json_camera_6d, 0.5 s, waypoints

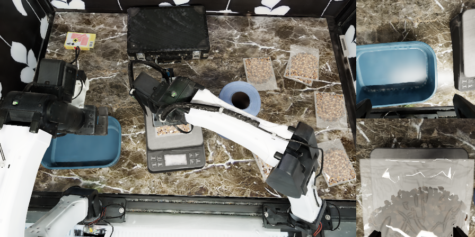R -19 -13 741, -4 5 100, 99 -11 5, 59. L -238 10 659, 0 10 99, 100 3 0, 95. Camera 821, 1 -35 -94
{"right": {"position": [-0.019, -0.013, 0.741], "rotation": [-0.117, -0.992, 0.043, 0.992, -0.115, 0.050], "gripper": 0.059}, "left": {"position": [-0.238, 0.010, 0.659], "rotation": [0.032, -0.994, 0.103, 0.999, 0.032, -0.003], "gripper": 0.095}}

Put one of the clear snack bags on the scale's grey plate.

{"right": {"position": [-0.016, 0.006, 0.800], "rotation": [-0.102, -0.995, 0.017, 0.994, -0.101, 0.037], "gripper": 0.046}, "left": {"position": [-0.238, 0.010, 0.659], "rotation": [0.032, -0.994, 0.104, 0.999, 0.032, -0.002], "gripper": 0.095}}
